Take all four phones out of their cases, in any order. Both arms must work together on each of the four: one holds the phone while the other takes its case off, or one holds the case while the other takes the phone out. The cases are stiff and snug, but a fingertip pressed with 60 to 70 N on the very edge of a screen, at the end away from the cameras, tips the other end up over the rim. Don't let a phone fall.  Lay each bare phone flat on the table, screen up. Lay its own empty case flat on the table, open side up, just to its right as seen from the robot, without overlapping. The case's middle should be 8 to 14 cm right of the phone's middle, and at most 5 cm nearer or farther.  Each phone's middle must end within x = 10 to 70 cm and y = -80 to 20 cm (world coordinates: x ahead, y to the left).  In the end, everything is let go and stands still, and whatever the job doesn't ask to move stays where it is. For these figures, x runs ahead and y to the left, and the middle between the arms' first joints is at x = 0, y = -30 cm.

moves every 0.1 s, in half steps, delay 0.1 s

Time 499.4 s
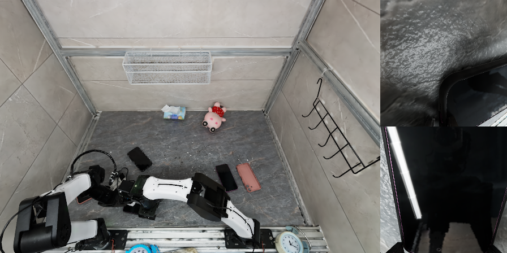C550 R460715309500600499517501598067 L424717314549587490586450487014

R499506503 L491528484496506509500
R499502503 L491528484497504511500
R499498503 L491528484497504511500
R499492503 L491528484496504509500
R499492503 L491528484496506509500
R497494502 L491528484496506509500
R495494503500500500514 L489526485497506511500
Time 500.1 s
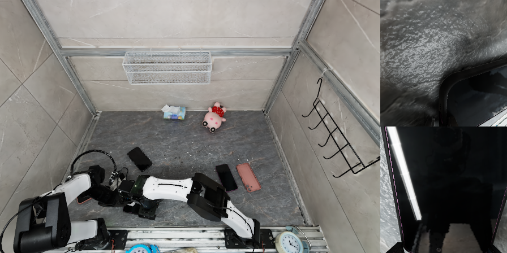C550 R460715309500600499517501598067 L424717314549587490586450487014

R495494503500500500511 L489526485497506511500
R496494505500500500506 L489526485497506511500
R496494505 L489526485496506509500
R496496505 L489526485496506509500
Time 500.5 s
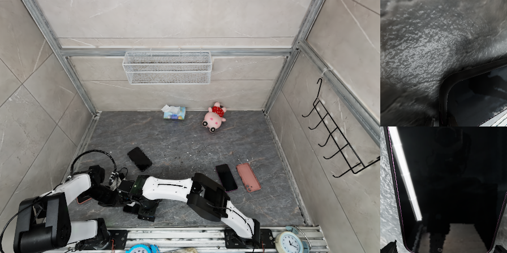C550 R459715309500600499517501598078 L424717314549587490586450487014

R498496504 L489526485496506509500
R499498503500502500493 L489526485497506511500
R501500502500500500493 L490526487497506511500
L490526487497506511500
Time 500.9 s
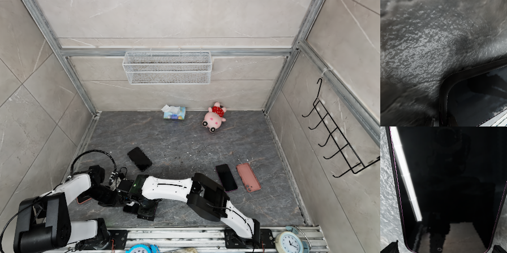C550 R459714309500600499517501598072 L424717314549587490586450487014

L489526485497506511500
L489526485497504511500
L489526485497506511500
L489526485496506509500
L489528485496506509500
L489526485497506511500
L490526487497506511500
L489526485497506511500
L489526485496506509500
L489526485497506511500
L489526485497506511500
R502500503 L489526485497506511500
R503502505 L489526485496506509500
R503502505 L489526485496506509500
R503502505 L489526485497506511500
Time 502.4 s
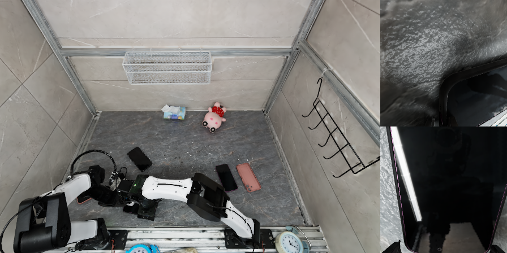C550 R459714309500600499517501599072 L424717314549587490586450487014

R503502505 L489526485497506511500
R502502503 L489526485497506511500
R504502502 L489526485497506511500
L489526485497506511500
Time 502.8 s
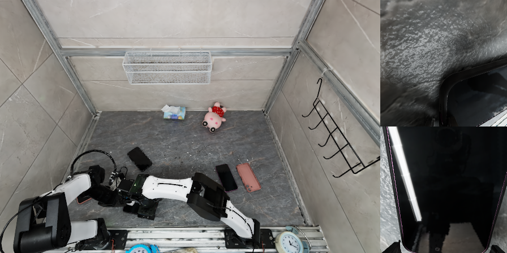C550 R459714310500600499517501599072 L424717314549587490586450487014

L489526485496506509500
L491528484496506509500
L489526485497506511500
L489526485497506511500
R500504500 L489526485497506511500
R500510500 L489526485496506509500
R500510500 L489526485497506511500
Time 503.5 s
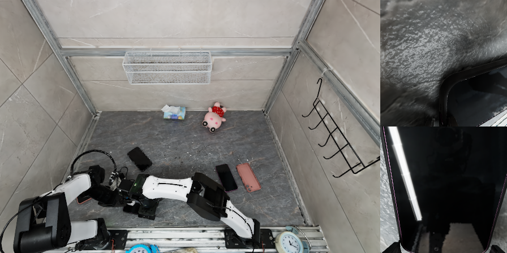C550 R460715310501600499517501599072 L424717314549587490586450487014

R498510501 L489526485497506511500
R498516501 L489526485497506511500
R497522499 L489528485496506509500
R497524499 L489528485496504509500
R497524499 L489526485497506511500
R497524499 L489526485497506511500
R497524499 L489526485497506511500
R497524499 L489526485496506509500
R497524499 L489526485497504511500
R497524499 L489526485497506511500
R497524499 L489526485497506511500
R497524499 L491528484494506510500
R497524499 L489538481495506512500
R499522498 L488544479495506515500
R499522498 L485548479496508516500
R499522498 L480550482498508520500
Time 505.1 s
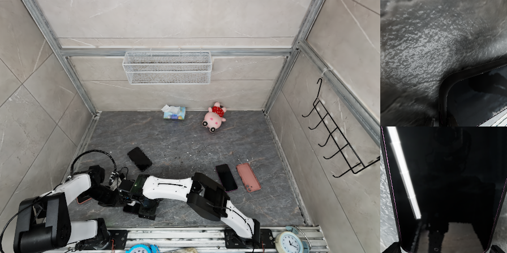C550 R460715310501600499517501599072 L424717314549587490586450487014

R499522498 L480550482498510520500
R499522498 L480548482498508520500
R499522498 L480548482498508520487
R499522498 L480546482498508520487
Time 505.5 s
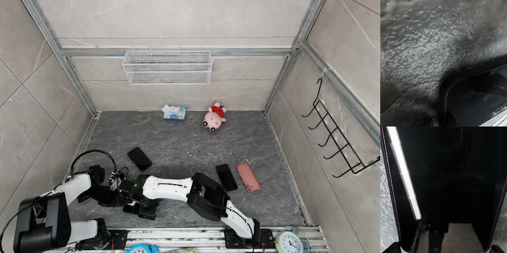C550 R460715310500600499517501599072 L425716313550586490585449488006

R499522498 L471548475495510524500
R499522498 L476554475496508521500
R499522498 L477554481498508520500
R499524498 L477552481496508521500
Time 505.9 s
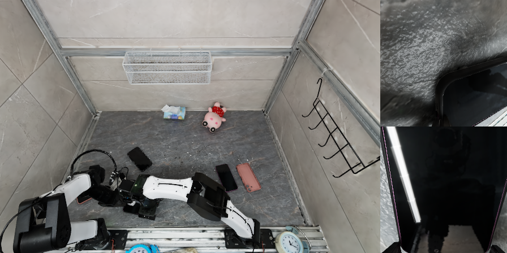C550 R460715310500600499517501599072 L425716314550586490585449487003

R499524498502500499494 L477552481496508521499
R499524498502500499494 L477550481498506520499
R499524498502502499494 L476550482498508520499
R499524498502502499494 L476548482498508520499
R499522498502500499494 L474548480496508521499
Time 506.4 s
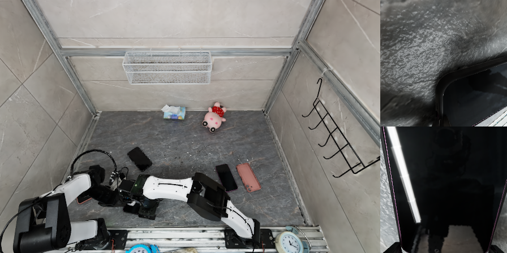C550 R460715310500600499517501599070 L425716314550586490585449487003

R499522498501500497504 L474546480496508521499
R499522498 L474546480498508520499
R499522498 L474546480498506520499
R499522498 L474546480496506521499
R499522498 L471540482496508521499
R499522498 L469534483496506521499
R499522498 L468530484496506521499
R500500500500500500500 L500500500500500500499
L500500500
L499500498
L497502499
L495500499
L495498499
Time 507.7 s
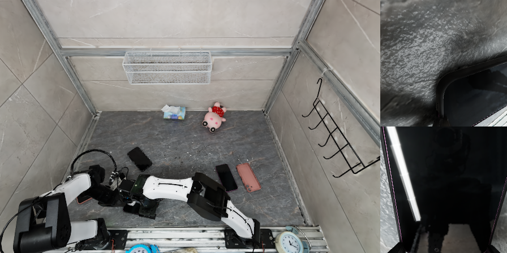C550 R460715310500600499517501599064 L425716314549586489585450486002

L495498499
L496498498
R500502500500500500514 L496498498
L496498498
R501502502502500499494 L496498498
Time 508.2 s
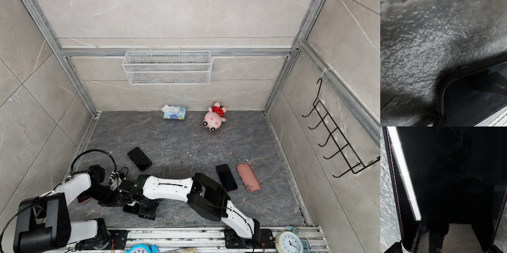C550 R460715309500600498517502599077 L425716314549586489585449486002

R500502504502500499488 L496498498
R499500503502500499492 L496498498
L496498498
L496498498
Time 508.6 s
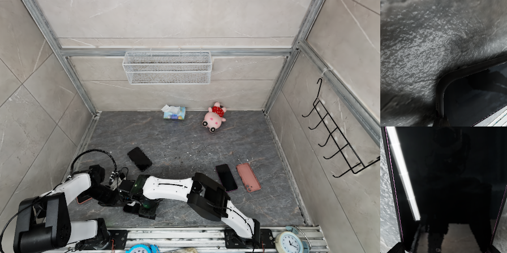C550 R460715310500600499517501599065 L425716314550586489585449487002

hold
hold
hold
hold
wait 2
